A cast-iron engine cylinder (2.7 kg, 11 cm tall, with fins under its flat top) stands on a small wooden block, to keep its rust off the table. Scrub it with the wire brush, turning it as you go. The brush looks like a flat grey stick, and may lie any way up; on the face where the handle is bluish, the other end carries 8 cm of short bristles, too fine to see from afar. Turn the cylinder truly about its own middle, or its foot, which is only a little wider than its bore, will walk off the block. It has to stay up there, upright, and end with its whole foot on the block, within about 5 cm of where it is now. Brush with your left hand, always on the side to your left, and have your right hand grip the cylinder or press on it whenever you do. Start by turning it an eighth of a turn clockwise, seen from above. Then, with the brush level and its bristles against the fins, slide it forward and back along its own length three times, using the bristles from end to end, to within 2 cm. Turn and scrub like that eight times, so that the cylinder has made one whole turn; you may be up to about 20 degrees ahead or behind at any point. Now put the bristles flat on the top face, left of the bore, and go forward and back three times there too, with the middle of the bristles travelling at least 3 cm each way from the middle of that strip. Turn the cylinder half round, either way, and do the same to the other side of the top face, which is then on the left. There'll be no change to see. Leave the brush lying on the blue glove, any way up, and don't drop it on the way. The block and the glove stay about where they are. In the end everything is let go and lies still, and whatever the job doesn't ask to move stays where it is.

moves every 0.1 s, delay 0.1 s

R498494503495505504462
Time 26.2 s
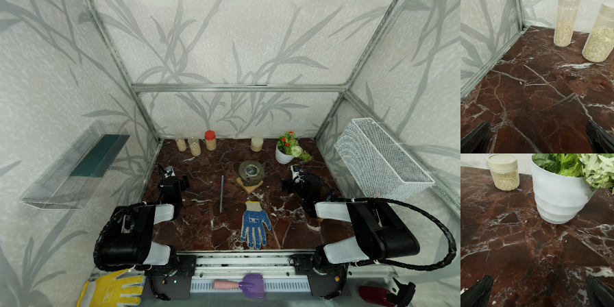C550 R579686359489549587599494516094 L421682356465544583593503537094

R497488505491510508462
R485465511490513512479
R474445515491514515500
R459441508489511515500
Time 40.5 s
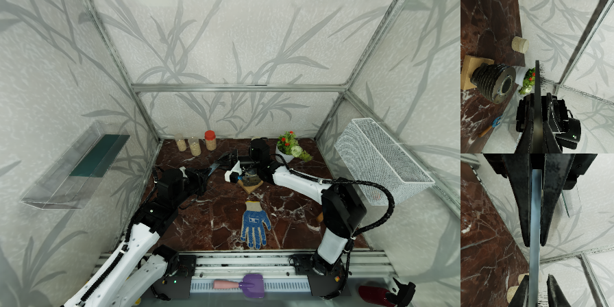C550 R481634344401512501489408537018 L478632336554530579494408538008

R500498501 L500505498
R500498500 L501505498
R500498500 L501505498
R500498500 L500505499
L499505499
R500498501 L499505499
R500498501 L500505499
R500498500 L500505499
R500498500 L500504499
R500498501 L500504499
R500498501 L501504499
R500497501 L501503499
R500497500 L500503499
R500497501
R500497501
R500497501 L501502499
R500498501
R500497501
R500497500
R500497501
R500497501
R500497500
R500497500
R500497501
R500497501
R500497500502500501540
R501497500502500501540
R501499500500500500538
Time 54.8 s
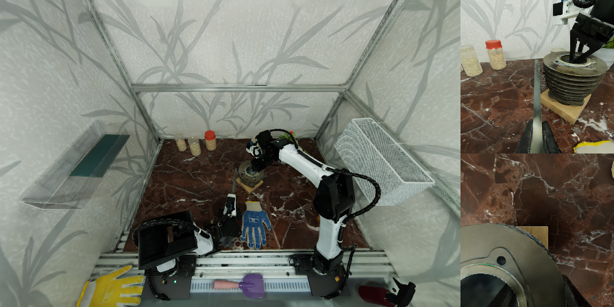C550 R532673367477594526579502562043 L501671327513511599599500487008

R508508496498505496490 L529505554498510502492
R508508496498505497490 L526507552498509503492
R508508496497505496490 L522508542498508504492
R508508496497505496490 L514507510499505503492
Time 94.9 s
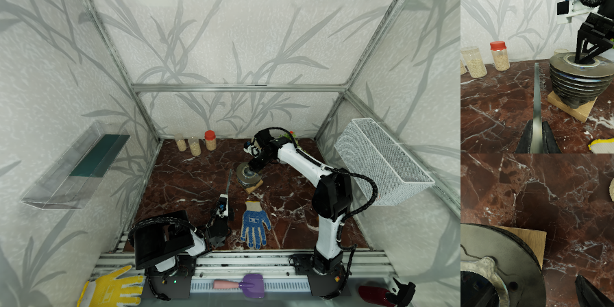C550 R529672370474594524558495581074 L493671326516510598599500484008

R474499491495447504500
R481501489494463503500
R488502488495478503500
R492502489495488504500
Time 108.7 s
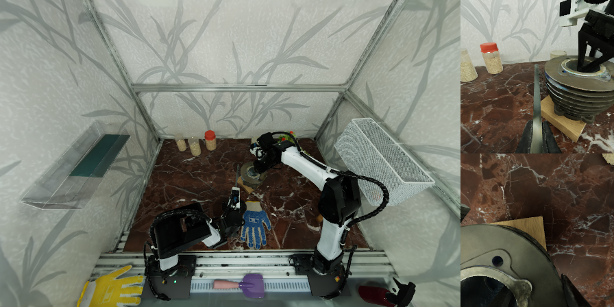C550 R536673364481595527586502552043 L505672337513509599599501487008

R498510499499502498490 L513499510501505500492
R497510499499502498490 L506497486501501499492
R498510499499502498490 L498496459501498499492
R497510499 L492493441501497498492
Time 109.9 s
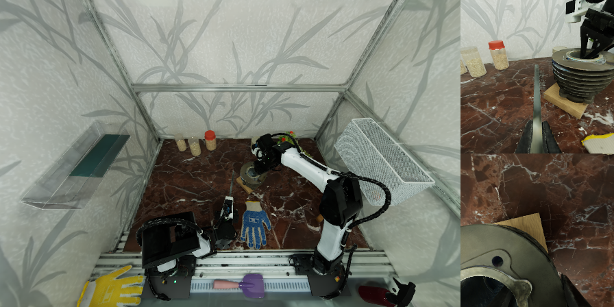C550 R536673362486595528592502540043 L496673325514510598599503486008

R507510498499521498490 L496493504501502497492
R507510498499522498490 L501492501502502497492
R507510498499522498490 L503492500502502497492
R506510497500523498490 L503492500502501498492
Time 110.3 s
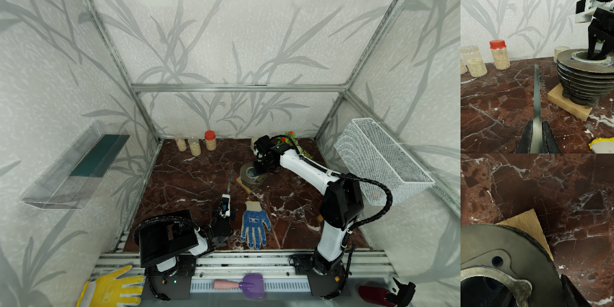C550 R537673360491595530597502526043 L494672326515510598599502484008

R507510497500523498490 L502494500
R507510497500524498490 L501494500
R507510497500524498490 L501495500
R508510497500524498490 L501496500
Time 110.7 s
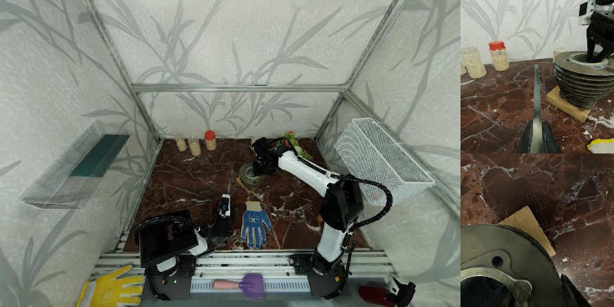C550 R537673358496595531600501509043 L495672326516510598599502484008

R508510498500524498490 L501497500
R508510498500525498490 L501498500
R508509498500525497490 L501498500
R509509498499525497490
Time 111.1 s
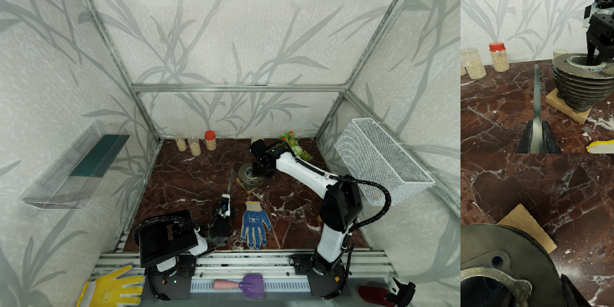C550 R536673355501595531600501493043 L495671326516509598599501484008

R509509500499520497490
R510509503499515497490
R510509504499512497490
R510509505499509497490
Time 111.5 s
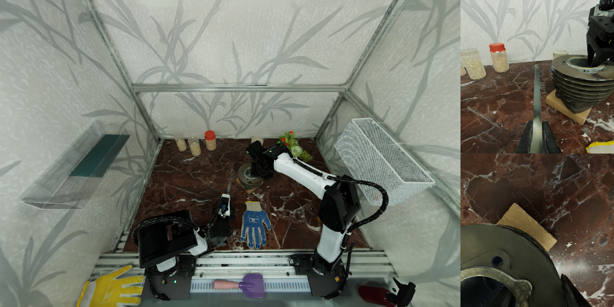C550 R536673354504595531598502482043 L495671326516509598599501484008

R511509505499508497490
R510509505499508496490
R511509505499508497490
R511509505499508497490
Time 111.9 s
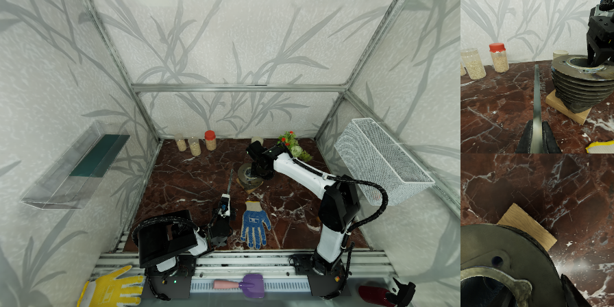C550 R536673354504595531598502482043 L495671326516509598599501484008

R511509505499507497490
R511509505499507497490
R511509505499507496490 L506501488500498500492
R511509505499507496490 L513501477500497500492
R511510505499507496490 L522501477500497500492
R511510505499507496490 L523503485500495501492
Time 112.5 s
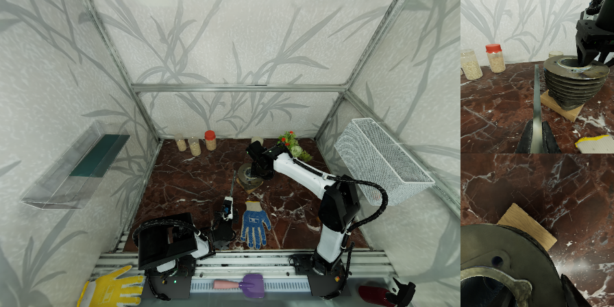C550 R536673354504595531598502482043 L498670322516508598599500484008

R512510505499507496490 L520505505499498501492
R511510505499507496490 L518506519499503501492
R511510505499507496490 L520508540499508501492
R511510505499507496490 L526509555499512501492
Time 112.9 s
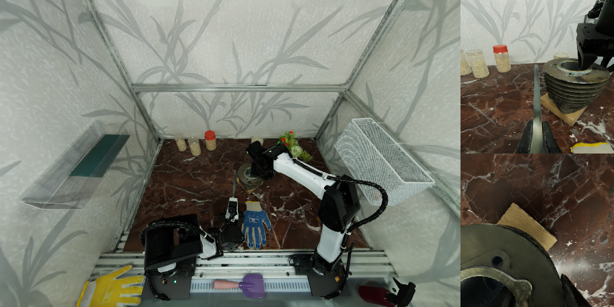C550 R536673354504595531598502481043 L502669326508507599600500492008

R511509505499507496490 L523510552499511502492
R512509506499507496490 L520508541499510501492
R511509506499506496490 L511505510499506500492
R511510506499506496490 L505503486500503500492
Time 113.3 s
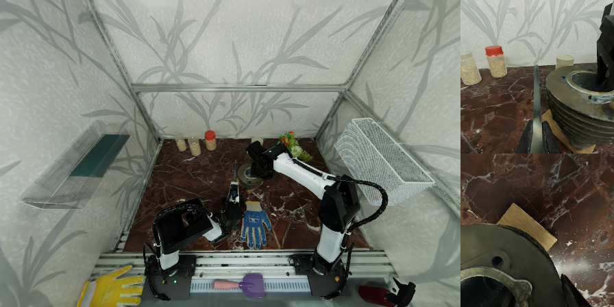C550 R536673354504595531598502481043 L503671341508508599600500492008

R511509506499506496490 L498503458500500500492
R511510506499506496490 L492502439500498500492
R511510506499506496490 L493498441500500499492
R511509506499506496490 L495496453
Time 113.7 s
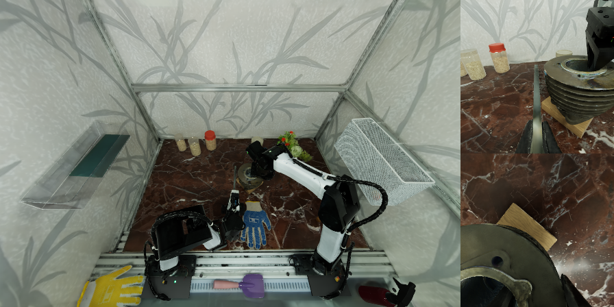C550 R536673354504595531598502481043 L502672326508508599600503492008

R511509506499506496490 L504498485500504497492
R511509506499506496490 L512501509499508499492
R511509506499506496490 L518504536499511500492
R511509506499505496490 L524506555499513501492
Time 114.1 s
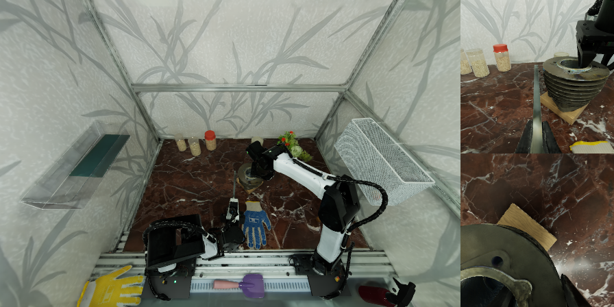C550 R536673354505595531597503477043 L502670324508507599600501491008

R510509505498502495490 L523507558499511501492
R510509504498503496490 L519509543499509502492
R510509504499503496490 L510507510499506501492
R510509504499503496490 L504504486500503500492
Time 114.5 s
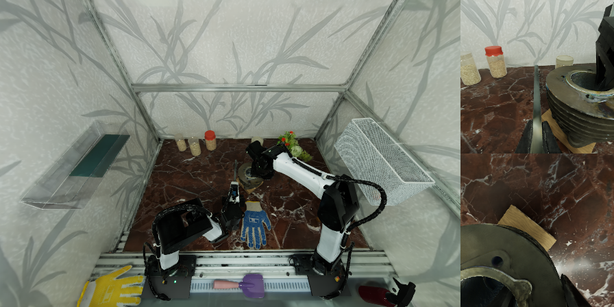C550 R536673354505595531597502478043 L503670341508508599600500492008

R510509504499503496490 L498503459500500500492
R510509504499503496490 L492502439500498500492
R510509504499503496490 L492498441
R510509504499503496490 L494496452500500497492
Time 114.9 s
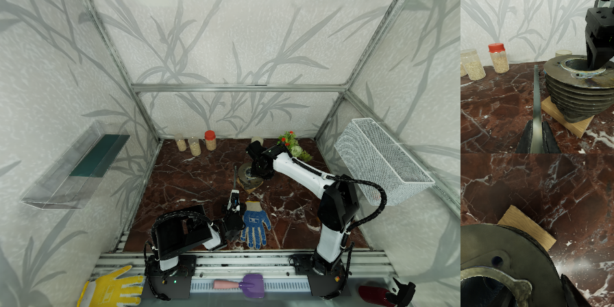C550 R536673354505595531598502478043 L502672326508508599600503492008

R510509504499503496490 L503498485500504497492
R510509504499504496490 L511501509499508499492
R510509504499503496490 L518504537499510500492
R510509504499503496490 L524506554499512501492
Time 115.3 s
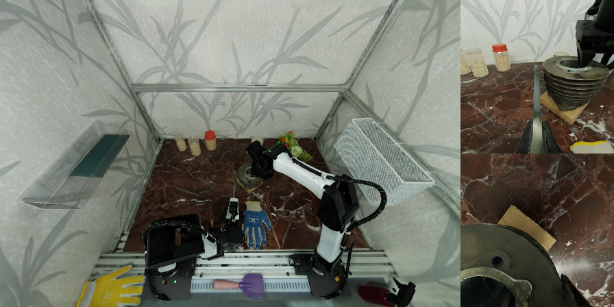C550 R536673354505595531598502478043 L502670324508507599600501492008

R510509504499504496490 L522507553499510501492
R510509504499503496490 L519509542499509502492
R510509504499503496490 L510506510499506501492
R510509504499503496490 L504504486500503500492
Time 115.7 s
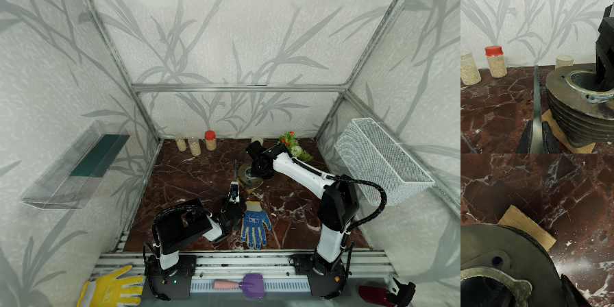C550 R536673354505595531598502478043 L503670342508508599600500492008

R510509504499503496490 L497504458500500500492
R510509504499503496490 L491502439500498500492
R510509504499504496490 L492497441500499499492
R510509504499504497490 L494495453501500497492
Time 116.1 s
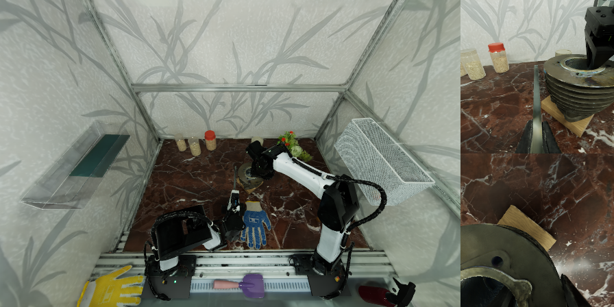C550 R536673354505595531598502478043 L502672326508508599600503492008

R510509504499504497490 L488498476500502497492
R510509504499504496490 L481503489499505499492
R510509504499504497490 L481498499498505502492
R510509504499504497490 L486490504498504504492
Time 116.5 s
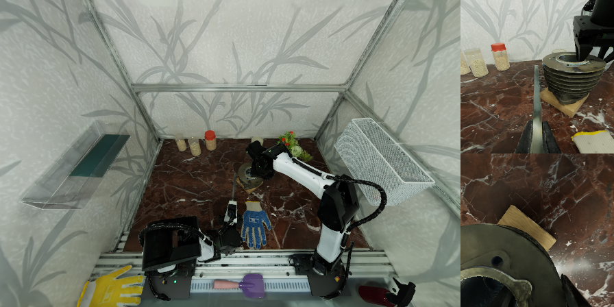C550 R536673354505595531598502478043 L498671319512508599599503488008

R510509504499504497490 L488478506498502506492
R510509504499504497490 L484475506498502510492
R510509504499504496490 L482472505500501524492
R510509504499504496490 L483472504502500536492
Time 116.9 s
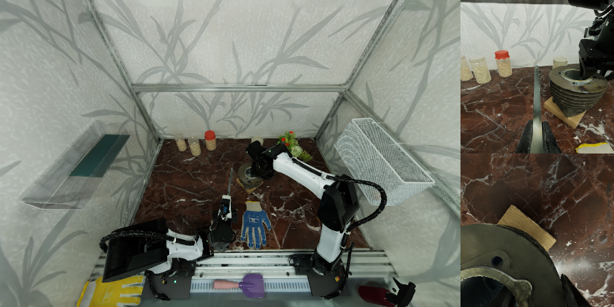C550 R536673354505595531598502478043 L493657322512507599599502487008

R510509504499504496490 L494482502503500549492
R510509504499504496490 L503490501504500555492
R510509504499504497490 L510500500504499559492
R510509504499504497490 L513505499504498560492
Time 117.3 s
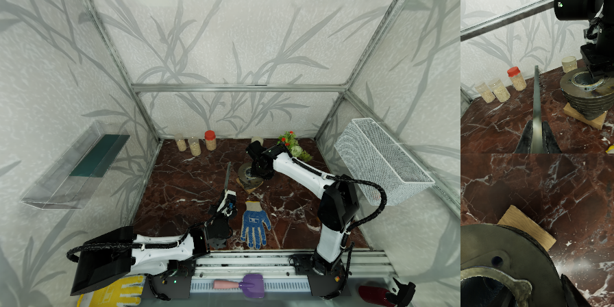C550 R536673354505595531598502478043 L493650322510506599589543488008

R510509504499504496490 L516508497504498560492
R510509504499504496490 L516508496505498559492
R510509504499504497490 L515508495505498558492
R510509504499504497490 L515507495505497556492
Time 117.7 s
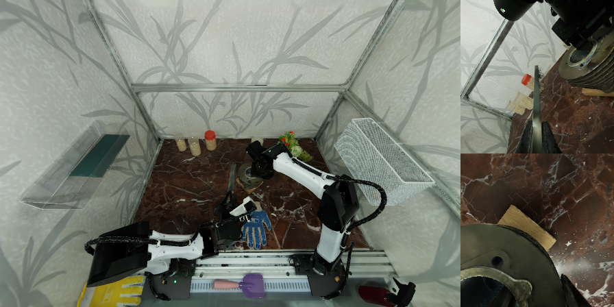C550 R536673354505595531598502478043 L499653321508508599556582489008

R510509504499504496490 L515506495504497549492
R510509504499504496490 L514506495504497544492
R510509504499504497490 L511505496503497533492
R510509504499504497490 L508505497502498523492
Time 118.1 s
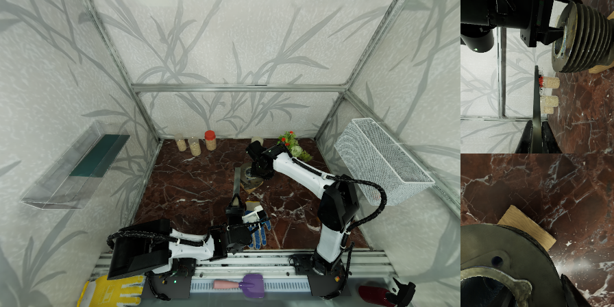C550 R536673354505595531598502478043 L505656319505507600504600493008

R510509504499504496490 L504502498501498513492
R510509504499504497490 L501501499501498506492
R510509504499504497490 L499501500501498503492
R510509504499504496490 L499502500
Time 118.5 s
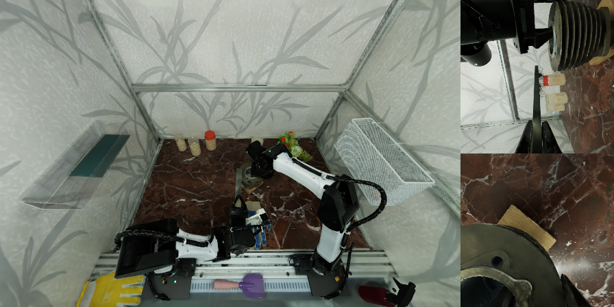C550 R536673354505595531598502478043 L506656318504506600494600494008

R510509504499504496490 L499503500
R510509504499504497490 L499503500
R510509504499504497490 L499503500
R510509504499504497490
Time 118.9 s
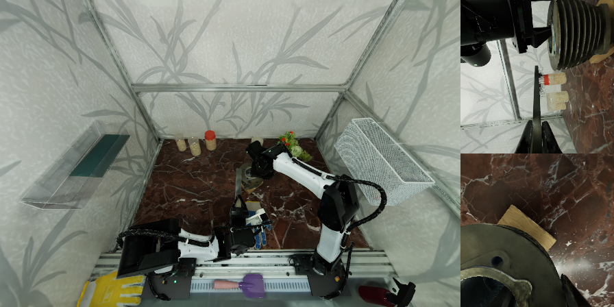C550 R536673354505595531598502478043 L506657319503506600492600494008

R510509504499504496490
R510509504499504496490
R510509504499504497490
R510509504499504497490
